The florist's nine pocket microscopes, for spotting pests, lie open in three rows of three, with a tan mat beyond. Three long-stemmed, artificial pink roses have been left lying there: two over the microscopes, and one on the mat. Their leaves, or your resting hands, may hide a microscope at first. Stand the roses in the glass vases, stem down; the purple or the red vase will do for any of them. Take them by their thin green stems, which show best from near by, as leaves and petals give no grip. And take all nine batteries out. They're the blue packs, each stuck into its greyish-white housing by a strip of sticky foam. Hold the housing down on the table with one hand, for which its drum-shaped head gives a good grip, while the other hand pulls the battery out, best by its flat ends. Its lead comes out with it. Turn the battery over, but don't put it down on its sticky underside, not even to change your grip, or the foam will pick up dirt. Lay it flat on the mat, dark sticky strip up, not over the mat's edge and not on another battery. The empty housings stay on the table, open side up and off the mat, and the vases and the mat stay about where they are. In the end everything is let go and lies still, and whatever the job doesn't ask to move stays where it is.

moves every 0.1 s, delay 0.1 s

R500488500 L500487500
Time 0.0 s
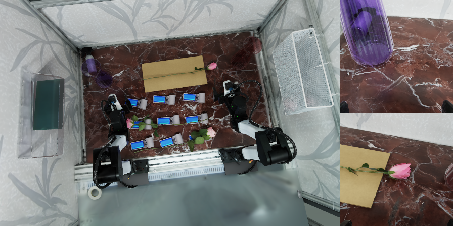C581 R570753331476537590595490529094 L425756313474539588596500528094

R500475500 L500475500
R500457501 L500457501
R499442503 L499443504
R500453502 L505447497498503503500
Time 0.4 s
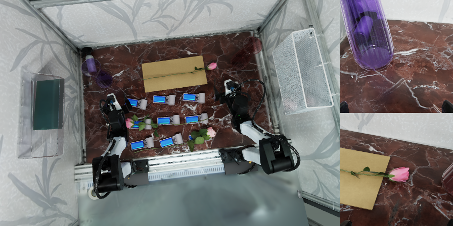C581 R570745331476536590595490529094 L425748313474538589596500528094

R502471499496501499500 L511459488492506505500
R504488497492501498500 L515472482487508507500
R506488497492501499500 L522483476484512510500
R508478498494502500500 L528489471484514512500
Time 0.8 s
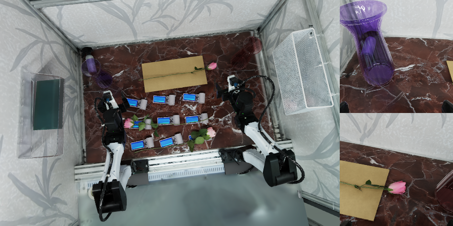C581 R570735331476537590595490529094 L426731311475537590597505525094

R508476499497502500500 L525496473486513510500
R508476498496502500500 L526500471487513511495
R510478497495502500500 L527501469487512511495
R510480498495502501500 L525500472489511511500
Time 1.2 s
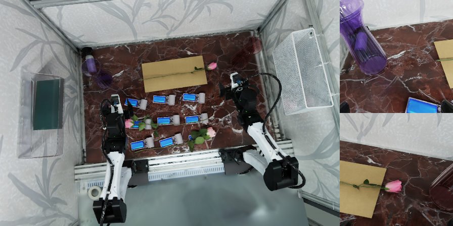C581 R572730331478541589595490528094 L433729303482545588598515513093

R512477497495502501500 L524498470490511512500
R513478496494502501500 L522498468490510513500
R512479496494501501500 L520497471492509511500
R513480496494501501494 L520495469492509512495
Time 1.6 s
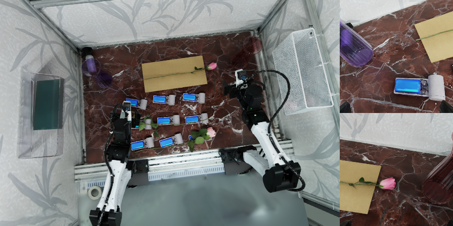C581 R576726331482547587596491525094 L444731294490553584597525496090

R513482495493501501494 L519496468491509513495
R512484495494501501500 L517496471492508512500
R512483495493501501500 L516496469492507512500
R513484494493501501500 L516497467491507513500
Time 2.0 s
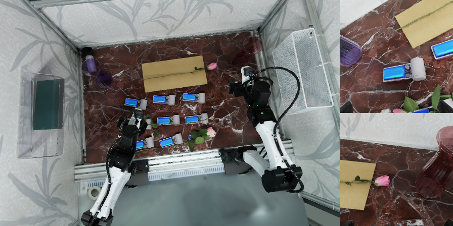C581 R581721331484552584597493522089 L453731285496559581592534479086

R512485495493501501500 L514497470492506511500
R512487495493501500495 L513496469493505511495
R513490495491501500495 L513498467492504512495
R511491495492500500500 L511497470493504511500
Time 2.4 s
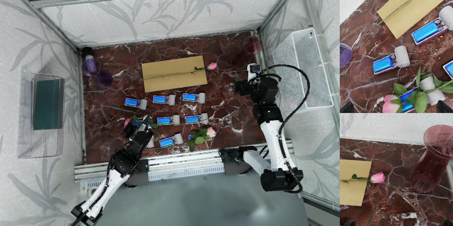C581 R586716331487558581598495519086 L463731274500566575582543462082

R512490495492501500500 L510497471493503511500
R512490494492500501500 L509498470493502512500
R511490495493500501500 L509497472494503510500
R512492495492501501495 L510497472494503511495
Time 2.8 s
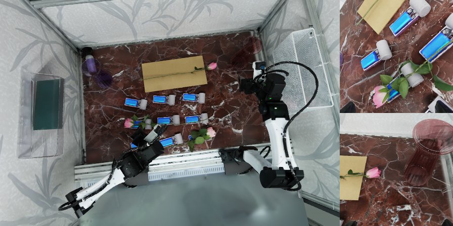C581 R591714330489563577599497516085 L472732264502573569571547448081

R511495494492500500495 L509497471494503511495
R510497495492500500500 L509494474496503510500
R511501494492501500500 L510494474495504510500
R511504493492501501500 L511495472495504511500
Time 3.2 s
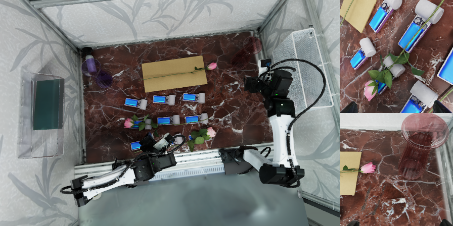C581 R596713330492569572599498514080 L479733255500578562560550437077

R509504494494500501500 L510495475495504510500
R509508494494500501500 L512499474493506511500
R507510495495500501500 L513503473491507512500
R505508496496500501500 L510502478493507510500
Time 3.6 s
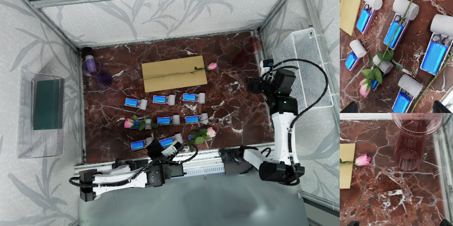C581 R599716328493574567599499511080 L486733247498582557549551429077

R502504497 L510505480493507511495
R499502497 L507505483493507511495
R498501498 L509506484493508511500
R498501498 L505503488494506509500
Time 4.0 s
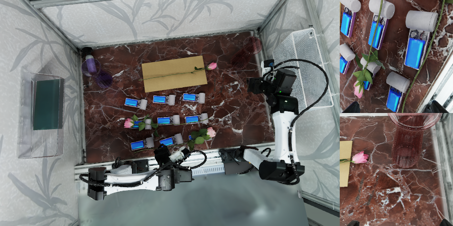C581 R601717328494575566599499510080 L492737241495586551538549422072

R498501498 L503503491495506508500
R499500498 L503502492496506507500
L504502492496507507500
L504502493496506506500
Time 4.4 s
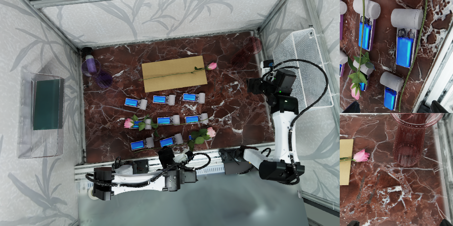C581 R600718327493576565599500511080 L495739238492588547531547417072

L504501494497506505500
L503501495497505505500
R500498501 L503501495497505506500
R500498501 L503500495498505505500
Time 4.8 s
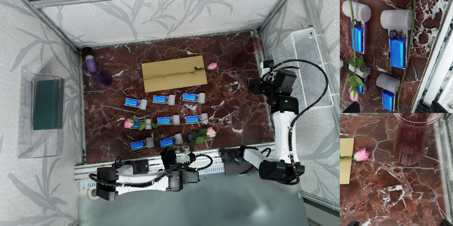C581 R600718327492576564599501511080 L497741237491589544525545414072

R500498501 L501498496498504504500
R500498501 L499497497499503503500
R500498501 L498496498500502503500
R500498501 L498495499500501503500
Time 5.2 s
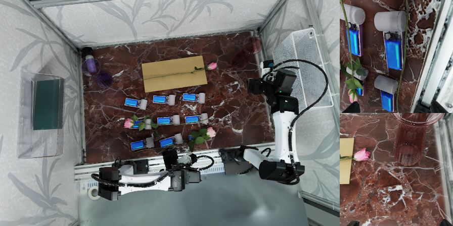C581 R600718327492576564599501511080 L498742236490590543522544413072

R500498501 L497495499500501503500
L497495499500501503500
L495496499500501503500
L495498499500501503500
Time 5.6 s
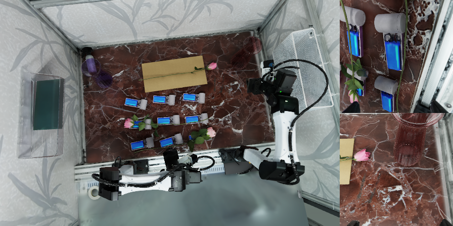C581 R600718327492576564599500511080 L499742236491590543522544413072

L496499500
L497499500
hold
hold
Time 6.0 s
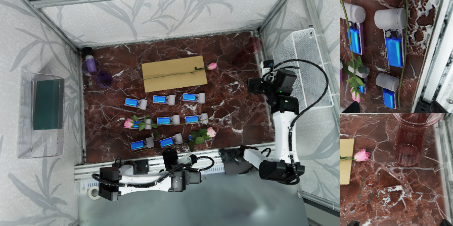C581 R600718327492576564599500511080 L497741236489590543520544413072

hold
hold
L511509506495498497492
L521519513490496494492
L523521514490496493500
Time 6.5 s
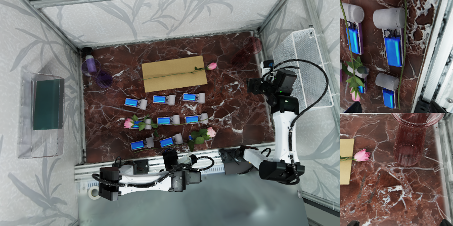C581 R600718327492576564599500511080 L498742236488591541520542412067

L529525515488496490492
L533527514486497488492
L529525513487497490495
L530528514487497490491
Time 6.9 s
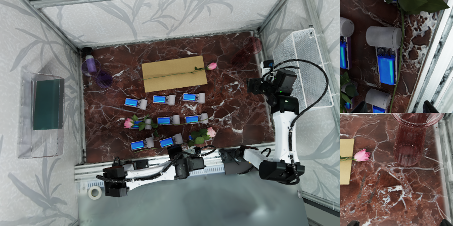C581 R600718327492576564599500511080 L505749241492595529529530409057

L533529514485497488492
L530525513487497489500
L531526514487497488490
L532524512489497488490
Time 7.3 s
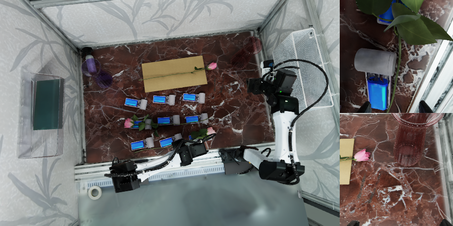C581 R600718327492576564599500511080 L511757246497599516535516408047

L532523513489497488494
L525515510493498490500
L521513507495499491491
L517512505497499492492
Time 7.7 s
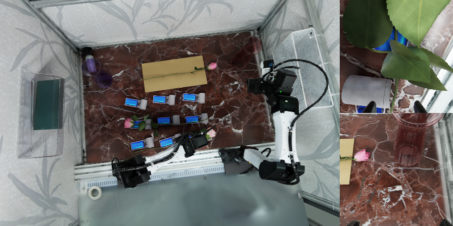C581 R600718327492576564599500511080 L517764249503600506539505408037

L514515506497499494500
L510514506497499496500
L506513505498499497491
L505512504499499497491
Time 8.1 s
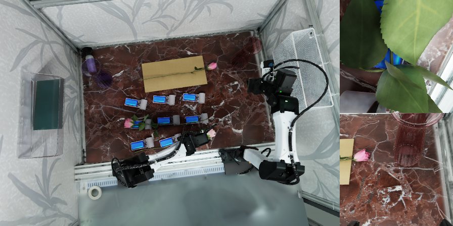C581 R600718327492576564599500511080 L520767249506600504539501408029

L504513504499499497494
L502515503
L500517502
L499517502
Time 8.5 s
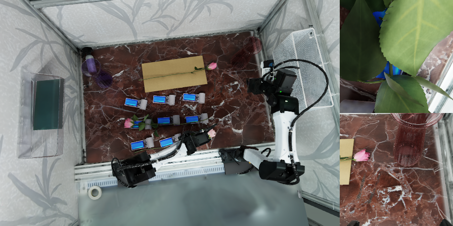C581 R600718327492576565599500511080 L522769250508600504539501408022

L499513502
L498510502
L498509502
L497509501
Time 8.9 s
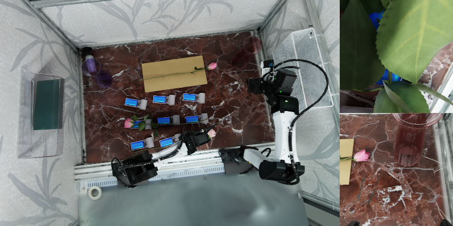C581 R600718327492576565599500511080 L522770250509600504539501408022

L497508501
L496508501
L497507501
L499504501
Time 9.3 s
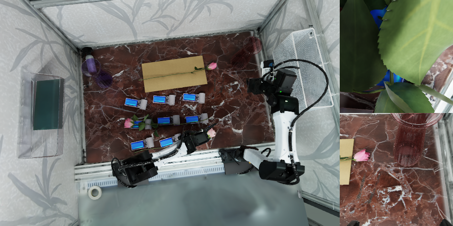C581 R600718327492576565599500511080 L521772250509600504540500408022

L501502500
hold
hold
hold
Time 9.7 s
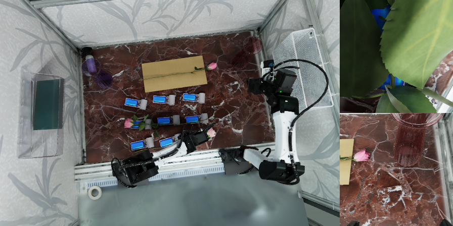C581 R600718327492576565599500511080 L522772251509600503540499408022

hold
L499500500500500500495
L499500500500500500495
L499500500500500500490
L500499500500500500491
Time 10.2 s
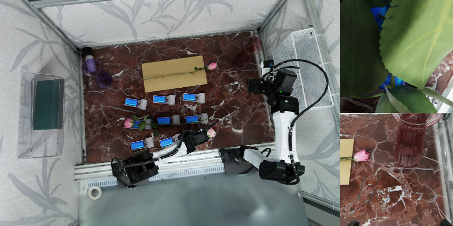C581 R600718327492576565599500511080 L521773250509600503540499408017

L500499500500500500493
L500499500500500500495
L500499500500500500495
hold
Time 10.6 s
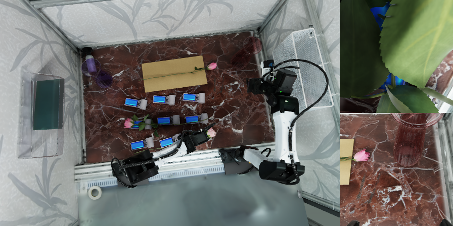C581 R600718327492576565599500511080 L521773250509600503540499408003

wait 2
L500499500500500500505
L500485500
L500472500
L500458502
L502448504
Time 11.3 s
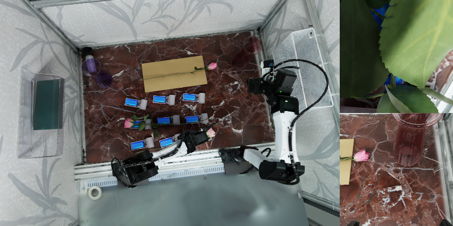C581 R600718327492576565599500511080 L521772250507600502540499408003

L498439513503498496500
L491435520505497496500
L482434529507495496500
L477433535509494496500
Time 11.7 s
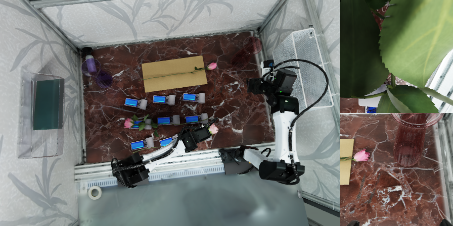C581 R600718327492576565599500511080 L521755255510599504542499409003

L471434536511492495500
L467434536513491494500
L461435532516489492500
L459435530518488491500
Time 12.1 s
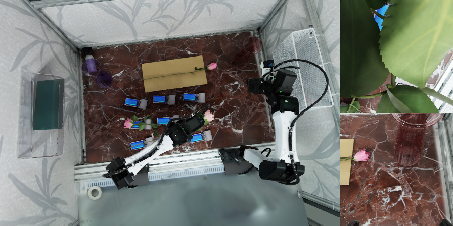C581 R600717327492576565599500511080 L513737267515598514552504414003

L458435529520487490500
L458435530521486490500
L459434532521486490500
L459434532521485490500
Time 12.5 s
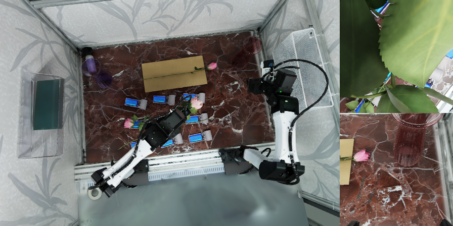C581 R600717327492576565599500511080 L499720275521592532565512425003

L460433532522485490500
L459434531522485490500
L459433530522486489500
L459431530523486489500
